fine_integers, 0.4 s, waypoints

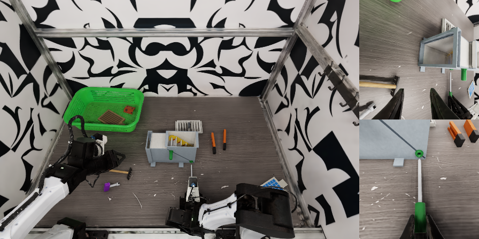R 181 -119 25, 84 -4 -54, -3 -100 2, 13. L 274 176 136, 55 -48 -69, 7 -79 61, 34. Camera -108 -57 884, 62 -1 -79, -1 -100 1
18080,-11928,2507,27244,-260,14934,1321,27350,17592,13554,24186,3308,6911,3401

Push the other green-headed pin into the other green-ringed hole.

19120,-11767,2646,27213,-276,15135,0,27336,17587,13555,24197,3316,6916,3424
